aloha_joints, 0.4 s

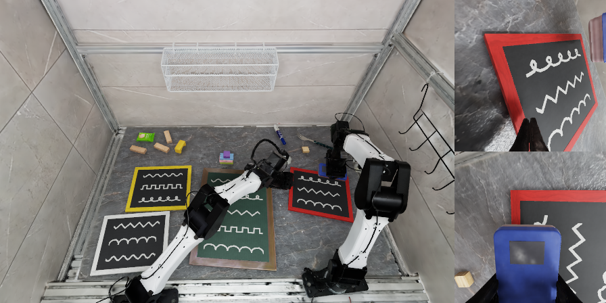R joints -13 112 85 -55 10 94, 383 -427 81, 8 -21 -97, -94 30 -14, 54. L joints -52 154 129 -22 22 -33, 368 -257 35, 11 -74 -67, -50 -62 60, 0. Camera -111 69 898, 62 -7 -78, -11 -99 1
[-0.900, 2.682, 2.258, -0.379, 0.379, -0.569, 0.00, -0.232, 1.950, 1.486, -0.968, 0.180, 1.641, 0.58]

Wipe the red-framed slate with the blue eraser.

[-0.900, 2.682, 2.258, -0.379, 0.379, -0.569, 0.00, -0.231, 1.963, 1.494, -0.978, 0.177, 1.642, 0.41]
